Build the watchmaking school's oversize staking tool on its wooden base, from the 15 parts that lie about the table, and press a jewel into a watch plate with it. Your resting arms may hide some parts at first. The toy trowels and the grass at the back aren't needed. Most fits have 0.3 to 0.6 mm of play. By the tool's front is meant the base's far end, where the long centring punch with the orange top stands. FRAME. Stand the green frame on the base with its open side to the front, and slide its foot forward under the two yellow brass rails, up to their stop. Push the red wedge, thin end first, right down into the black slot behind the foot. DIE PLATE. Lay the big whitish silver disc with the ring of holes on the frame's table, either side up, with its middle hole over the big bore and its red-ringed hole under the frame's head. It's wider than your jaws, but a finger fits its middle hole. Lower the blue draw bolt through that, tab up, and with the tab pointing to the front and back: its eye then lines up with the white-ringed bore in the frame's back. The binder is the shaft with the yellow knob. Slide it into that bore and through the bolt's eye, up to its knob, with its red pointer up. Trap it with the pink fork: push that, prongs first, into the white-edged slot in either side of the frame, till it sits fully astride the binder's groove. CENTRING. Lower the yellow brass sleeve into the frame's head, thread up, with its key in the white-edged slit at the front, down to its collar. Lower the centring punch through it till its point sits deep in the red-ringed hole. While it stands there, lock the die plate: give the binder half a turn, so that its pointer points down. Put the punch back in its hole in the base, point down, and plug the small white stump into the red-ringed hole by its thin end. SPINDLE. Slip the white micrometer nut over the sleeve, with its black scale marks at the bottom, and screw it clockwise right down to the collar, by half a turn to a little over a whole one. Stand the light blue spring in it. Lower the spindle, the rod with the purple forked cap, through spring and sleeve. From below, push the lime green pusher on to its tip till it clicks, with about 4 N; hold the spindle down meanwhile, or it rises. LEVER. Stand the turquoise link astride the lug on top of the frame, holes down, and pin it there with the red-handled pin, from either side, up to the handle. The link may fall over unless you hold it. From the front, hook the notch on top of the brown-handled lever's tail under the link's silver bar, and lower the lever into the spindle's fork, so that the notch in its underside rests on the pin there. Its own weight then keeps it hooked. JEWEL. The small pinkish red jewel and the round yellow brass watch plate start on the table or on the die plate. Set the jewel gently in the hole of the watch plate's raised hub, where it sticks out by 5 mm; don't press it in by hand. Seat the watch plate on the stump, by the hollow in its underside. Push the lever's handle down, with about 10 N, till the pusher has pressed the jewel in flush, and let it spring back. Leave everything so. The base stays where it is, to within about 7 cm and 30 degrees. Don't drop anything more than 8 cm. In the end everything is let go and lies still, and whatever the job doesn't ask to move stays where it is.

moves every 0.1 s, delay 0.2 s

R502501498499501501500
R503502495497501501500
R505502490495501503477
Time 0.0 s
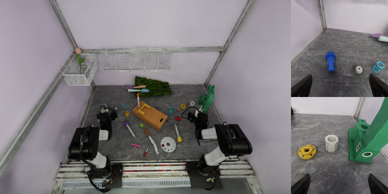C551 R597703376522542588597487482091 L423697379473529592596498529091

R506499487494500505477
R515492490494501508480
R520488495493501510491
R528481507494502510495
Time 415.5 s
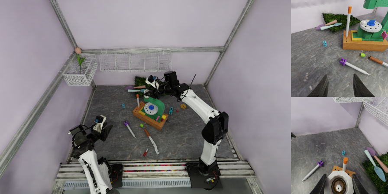C551 R498645378412544518519499598038 L443673335545541580588498452038

R500502500500500499504
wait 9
R500501502499503500500
R499500504500506500500
R500500506500510500500
R501499508500513501500
R502499508500516502500
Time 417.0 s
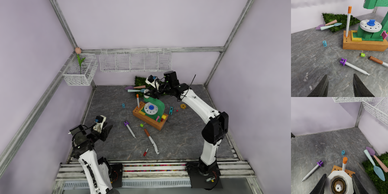C551 R498645379413545521523499597038 L443673335545541580588498452038

R502499509500518502500
R503499509500520502500
R503500508500520502500
R504500508500521502500
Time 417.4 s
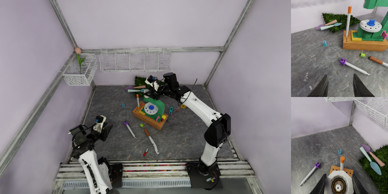C551 R498645379417545531534499594038 L443673335545541580588498452038

R504501508500521502500
R505501507499521502500
R505502507499520503500
R505502506499520503500
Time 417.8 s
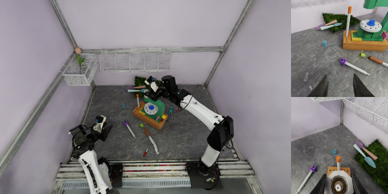C551 R498645379424545547552498586038 L443673335545541580588498452038

R506502506500521502500
R506502506500521502500
R506502506500520502500
R507503505499520503500
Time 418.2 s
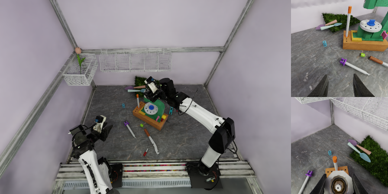C551 R497645379432545557564498577038 L443673335545541580588498452038

R507503505499520503500
R507503504500520503500
R507503504500520502500
R508503504500521502500
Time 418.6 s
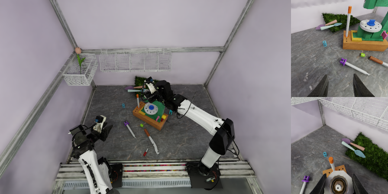C551 R497645380442545567575498566038 L443673335545541580588498452038

R508504504499521502500
R508505504499521502500
R508506504499521501500
R508507503498522500500
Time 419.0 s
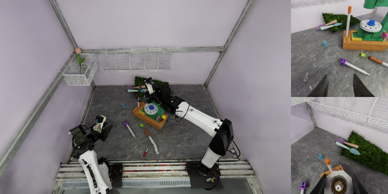C551 R498645380454544577586499552038 L443673335545541580588498452038

R509507502498522500500
R509507502498522499500
R509507501498522499500
R509507501499521499500
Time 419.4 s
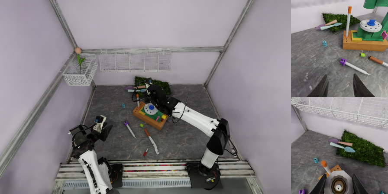C551 R498645380467544583593500537038 L443673335545541580588498452038

R509507501499521499500
R509507500499519499500
R509507500500518498500
R508507500500517498500
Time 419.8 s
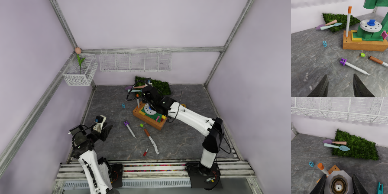C551 R498645381479545587597500524038 L443673335545541580588498452038

R507507499500516498500
R507507499500515498500
R507506499500515498500
R506506499500514498500
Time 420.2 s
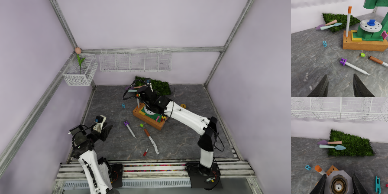C551 R498645381490545589599501511038 L443673335545541580588498452038

R506506498500513498500
R506506498501513498500
R506506498501512497500
R506506498501512497500
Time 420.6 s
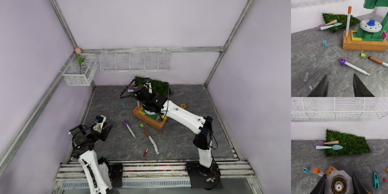C551 R498645381496546589600501504038 L443673335545541580588498452038

R505506498501512498500
R500500500500500500500
R500500500500500500500
hold
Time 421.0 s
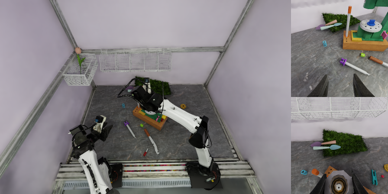C551 R498645381502547588600500498038 L443673335545541580588498452038

hold
R500500499500500500528
R500500499500500500528
R500500499500500500518
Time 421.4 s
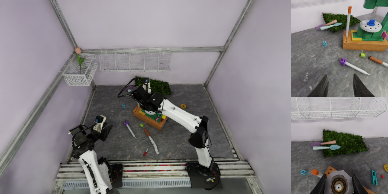C551 R498645382501547588600500499048 L443673335545541580588498452038

hold
hold
hold
hold
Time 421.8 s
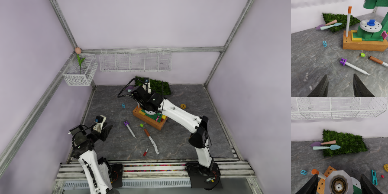C551 R498645381501547588600500499066 L443673335545541580588498452038

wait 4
R502500495499501499500 L496500510501498502500
R504499492498501498500 L492500520502496504500
R505495485498501498500 L492505533502495505500
R505489480498502499500 L491512543501494504500
R505484481 L490513540501493503500
R510480475498502502500 L490513542501492503500
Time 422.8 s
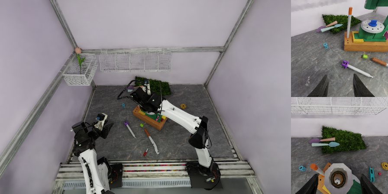C551 R498647377502550586600496501066 L444674342545542579587501450038

R516482469495502502500 L492512543502493504500
R518484467493502501500 L495512542502495504500
R519483467494501503500 L496515542501496503500
R519488469494500503500 L496515543501496503500
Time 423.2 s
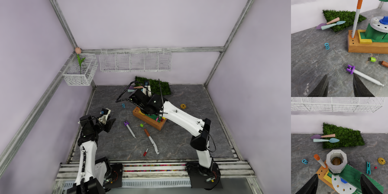C551 R500641369500554584600497501066 L444681353544546577587500451038

R519493472494500503500 L497509541503496504500
R520500478496500503500 L497507544503497504506
R519508483497500502500 L496503548504497504506
R517512488 L496503547504497504500
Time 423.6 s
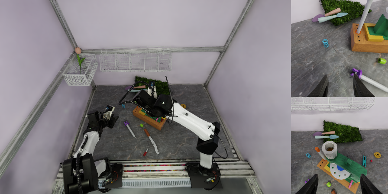C551 R506635359497557582600502503066 L446691363543552574587497451041

R517510491499500503500 L497507545502497503500
R519512491499500504500 L498510544501497503500
R519512492499500503500 L498510542501497503500
R523512492500501503500 L499512543500497503500
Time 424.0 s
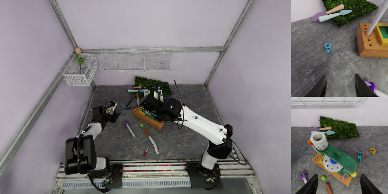C551 R515639353497560580600500504066 L446698376543555572587497451044

R525515492 L499514543499497503500
R524517493499501502500 L499512540499497502500
R525516493499500502500 L498511534500497502500
R527516493499500501500 L498509529500498502500
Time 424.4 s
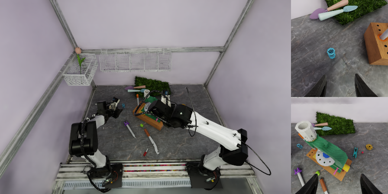C551 R524643349496560580600501504066 L447703386542559569587497451044

R530520491 L499508528
R531519490498500499500 L499506524
R531519490 L499504518
R530520491498499499500 L499503515501498501500
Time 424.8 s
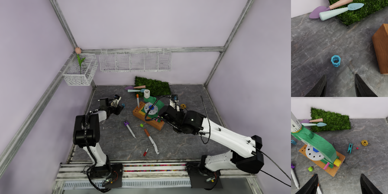C551 R535648344496561579600502504066 L447707393541560568587497451044

R531522490497499498500 L498500513
R531521490497498498500 L498499510
R528520490497498498500 L498500507
R529523490497497499500 L498500507
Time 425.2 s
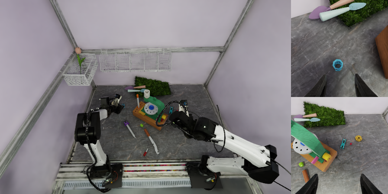C551 R547654340496563578600501504066 L448707395541560568587497451044

R529524491497496500500 L498501507
R518519495498496500500 L498501507
R510518503497495500500 L498500506
R504520511496494500500 L499499504
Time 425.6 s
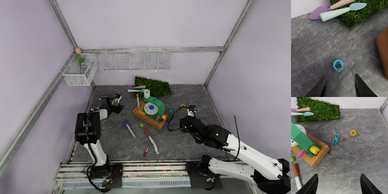C551 R560660335495564576600503505066 L447708396540560569587497451044

R509528514493494498500 L499499503
R511528513492492497500 L500499502
R514519506493491499500
R516512501496491500500
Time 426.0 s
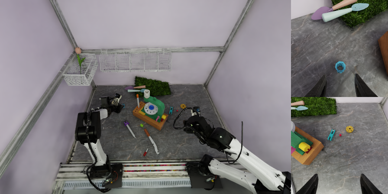C551 R566667338495569572600501505066 L447707397539560570588498452044

R515508498497491500500
R510507498497492499500
R507506500497494499500
R506507501497496499500
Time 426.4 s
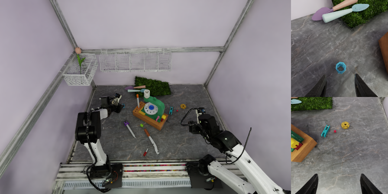C551 R574669337493570572600503507066 L447707397539560570588498452044

R507507500497498499500
R506506500498499499500
R506506501498500499500
R507507501
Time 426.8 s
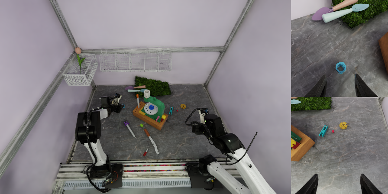C551 R577669337493570571600502508066 L447707397539560570588498452044

R508506501498501499500
R506506502498501500500
R502505502
R500506502
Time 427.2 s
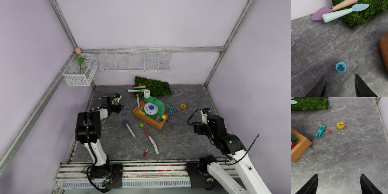C551 R580669336495569572600502506066 L447707397539560570588498452044

R499505502
R499505502
R499505502
R500505502
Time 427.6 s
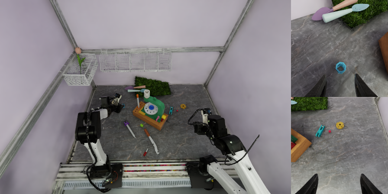C551 R580669336495570571600502506066 L447707397539560570588498452044

R500504502
R500502502
hold
hold
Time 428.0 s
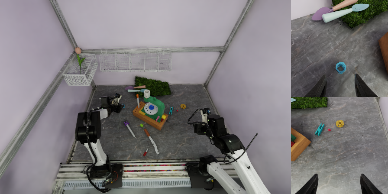C551 R580671337495571570600502506066 L447707397539560570588498452044

R500499501
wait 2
R500498501
R500498501
hold
L501503503
L503507506
L504511510
L505510512500500501500
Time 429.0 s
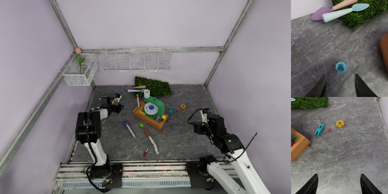C551 R580671337495571570600501506066 L447709397540560569588498452044

L503506512
L501503510
L500503509
L499505508
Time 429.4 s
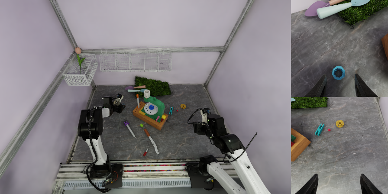C551 R580671337495571570600501506066 L450713400541561568587497450044

L500504507
L500504507
L500503506
L499501506
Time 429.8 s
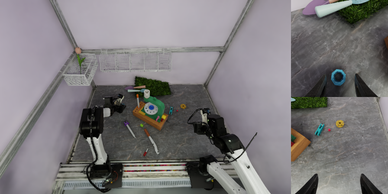C551 R580671337495571570600501506066 L451715401541562567587497450044

L498500505
L497498504
L497497504
L497498504
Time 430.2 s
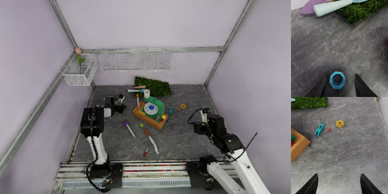C551 R580671337495571570600501506066 L451716401540561568587497450044

L497498503
L497498503
L498499502
hold
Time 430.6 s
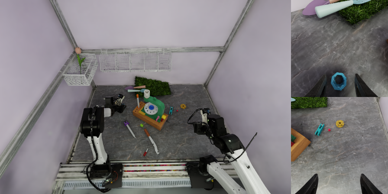C551 R580671337495571570600501506066 L451716402540561569587498451044

hold
hold
L500500500499500500495
L500500500499500500495
L500501499499500500495
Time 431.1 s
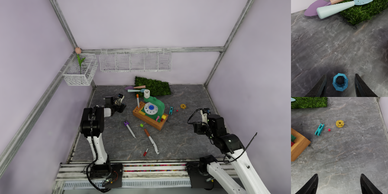C551 R580671337495571570600501506066 L450715403539561569588498452042

L500502498498500500495
L500503497498500500495
L500503497498500500495
L500502497499500500495
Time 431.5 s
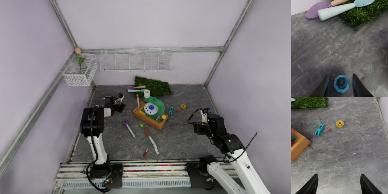C551 R580671337495571570600502506066 L450715403539560569588499452035

L500502498499501500495
L500501498499500500495
L501501499499501500495
L501500499500501500495
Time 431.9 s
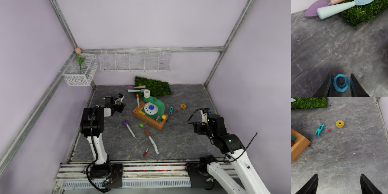C551 R580670337495571570600502506066 L450715403539561569588498452027

L500500500501501500495
L501499501501501500495
L501499500501501500495
L501499500501501500495
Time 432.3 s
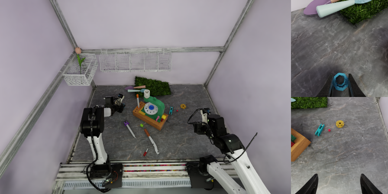C551 R580670337495571570600502506066 L450716402539562568588498452022

L501499501501500500495
L501499500501500500508
hold
hold
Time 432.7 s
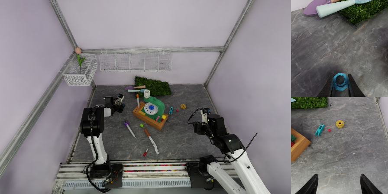C551 R580670337495571570600502506066 L450716402539562568588498452022

hold
hold
hold
hold
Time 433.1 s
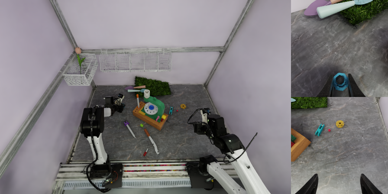C551 R580670337495571570600502506066 L450715403539561569588498452022

hold
L500501499
hold
hold
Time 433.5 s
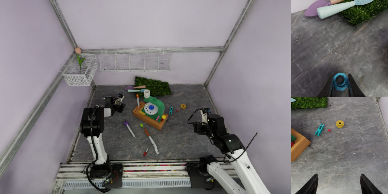C551 R580670337495571570600502506066 L450715402539561569588498452022

hold
L500496497497500500500
L500493493495500500500
L505477489495500500500
L510462485495499500500
L519446480497499500500
L525436477
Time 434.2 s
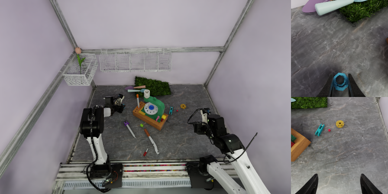C551 R580670337495571570600502506066 L452711399539564566587496452022

L527437473
L526444469497498500500
L523449468495497501500
L522449468495496501500
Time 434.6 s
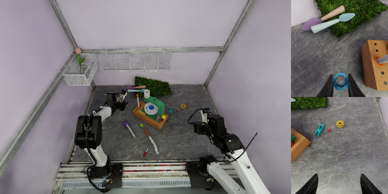C551 R580670337495571570600502506066 L462693393541562567586497449022

L522444470496496501500
L521440470498496501500
L521440470498496501500
L520442469498495501500
